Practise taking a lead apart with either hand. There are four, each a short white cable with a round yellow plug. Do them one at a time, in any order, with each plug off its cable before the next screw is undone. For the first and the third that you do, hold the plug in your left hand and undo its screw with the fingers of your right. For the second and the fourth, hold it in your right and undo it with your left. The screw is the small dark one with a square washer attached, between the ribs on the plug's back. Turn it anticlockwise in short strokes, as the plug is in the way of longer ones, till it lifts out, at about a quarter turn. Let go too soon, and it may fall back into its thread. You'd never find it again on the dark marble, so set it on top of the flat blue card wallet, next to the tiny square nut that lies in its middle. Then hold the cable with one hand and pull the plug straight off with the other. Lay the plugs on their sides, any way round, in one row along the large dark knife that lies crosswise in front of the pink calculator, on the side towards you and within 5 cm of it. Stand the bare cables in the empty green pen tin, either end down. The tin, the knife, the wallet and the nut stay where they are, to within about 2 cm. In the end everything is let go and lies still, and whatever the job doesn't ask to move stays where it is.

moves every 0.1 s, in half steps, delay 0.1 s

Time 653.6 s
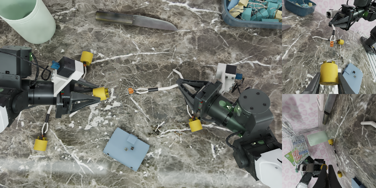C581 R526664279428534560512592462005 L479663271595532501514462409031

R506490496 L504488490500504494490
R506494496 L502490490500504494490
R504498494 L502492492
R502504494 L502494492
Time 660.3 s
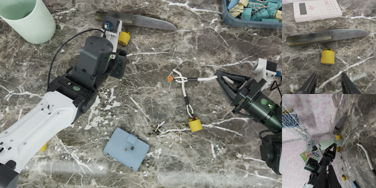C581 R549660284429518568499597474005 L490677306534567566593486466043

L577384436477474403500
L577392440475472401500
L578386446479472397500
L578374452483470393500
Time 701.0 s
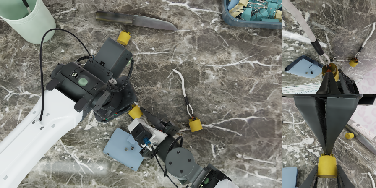C581 R501672260440536571568476569031 L497669264538592493584469545002

R496494502 L498498498462406506500
R496494502 L498498496456392506500
R496494502 L498498496466418506500
R496494502 L498498498478448503500
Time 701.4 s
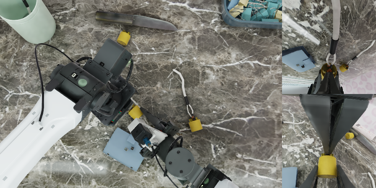C581 R501672260440536571568476569031 L497669264538592493560481578002

R496494502 L500498500488472503500
R496494502 L500498498494486500500
R496494502 L500498498496492500500
R496494502
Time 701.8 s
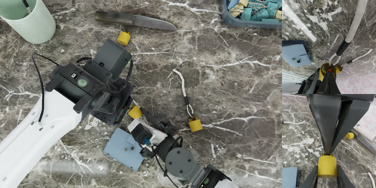C581 R501672260440536571568476569031 L497669264538592493547487587002

R498496502
R498496502
R498496502
R496496500
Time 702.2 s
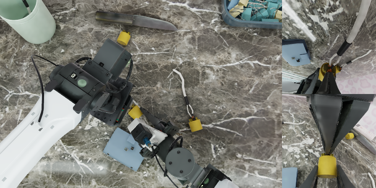C581 R501671260440536571568476569031 L497669264538592493546488588002

R498498502
hold
hold
R496498500
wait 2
L500498498500500500515
L500496498500500500515
L498492498504512500508
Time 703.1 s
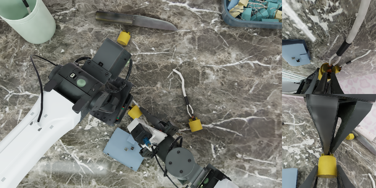C581 R500671260439535571568476570031 L497668264538592494545487588013

L498488498508522498500
L496490500522558497500
L496492504536590494500
R504504500 L502496506540596492500
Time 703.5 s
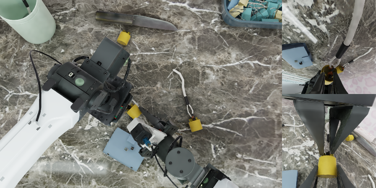C581 R500670260439534571568476569031 L496668264537593493557483580017

R506506498 L504504504536590492500
R506508498 L508506500524562495500
R504508498 L512508497516538497500
R504508498 L512508497508522498500
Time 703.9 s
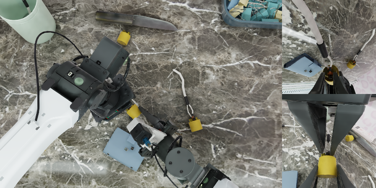C581 R500670260439534571568476570031 L496668264538592493581471551017

R504508498 L512508497504514498500
R504508498 L510508498504510498500
R504508498 L512508497502508498500
R504508498 L512508497502506500500
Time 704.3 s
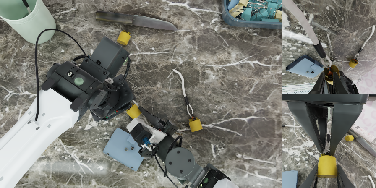C581 R500670260439534571568476570031 L496668264538592493583470546017

R504506498 L510508498502506500500
R504506498 L510508498
R504506498 L508508498
R502506496 L508508496
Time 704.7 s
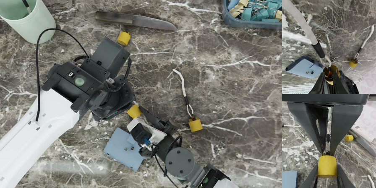C581 R500670260439534572568476569031 L496668265538592494584469545017

R502506496 L506506496
R502504498 L506506496
L504504496
L502504496
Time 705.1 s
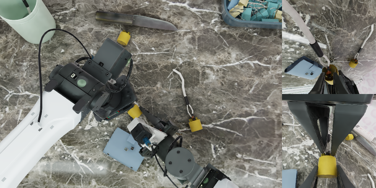C581 R500671260440535572568476569031 L497669265538593494584468543017

L498502496
L498502496
R498496500
R498496500 L496500498
R498496500 L496500498
R500496500 L496500498
R500496500
R500496502
R498494502
